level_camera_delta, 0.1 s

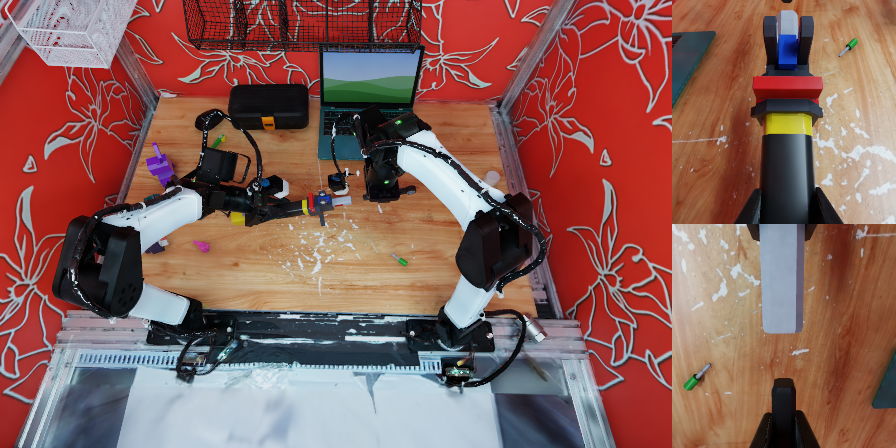R 99 715 446, -5 99 12, -8 -12 99, 13. L -120 753 431, 83 54 13, 9 11 -99, 33. Camera 869, 1 89 46, 100 -1 0

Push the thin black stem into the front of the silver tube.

R489499502499501501493 L500500502500500500488
